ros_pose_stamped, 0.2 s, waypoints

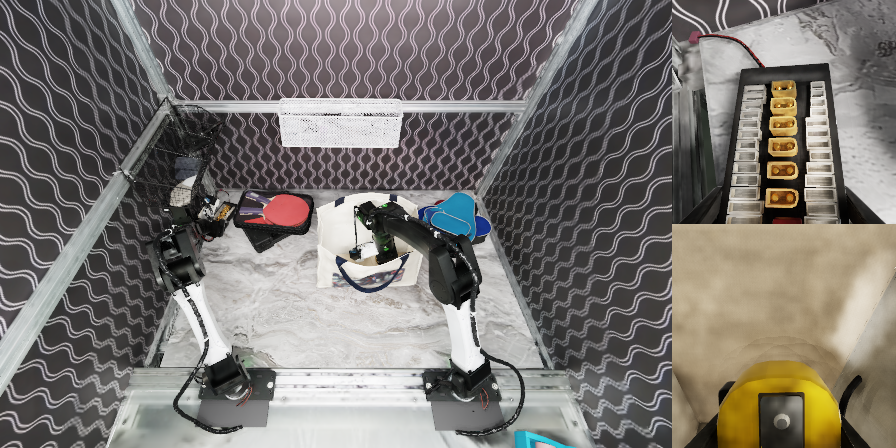R 376 -134 57, 6 -23 -97, 99 13 3, 58. L 567 505 16, 77 -18 -62, -30 -95 -9, 68. Camera -123 38 883, 62 0 -79, 0 -100 0
right_pose: {position: {x: 0.3758, y: -0.1342, z: 0.0568}, orientation: {x: 0.658, y: 0.744, z: -0.064, w: 0.098}}
right_gripper: {position: 0.0576}
left_pose: {position: {x: 0.5667, y: 0.5054, z: 0.0164}, orientation: {x: 0.886, y: -0.154, z: 0.437, w: 0.027}}
left_gripper: {position: 0.0680}

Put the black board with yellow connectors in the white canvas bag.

right_gripper: {position: 0.0743}
left_pose: {position: {x: 0.5566, y: 0.5093, z: 0.0243}, orientation: {x: 0.884, y: -0.146, z: 0.443, w: 0.025}}
left_gripper: {position: 0.0271}
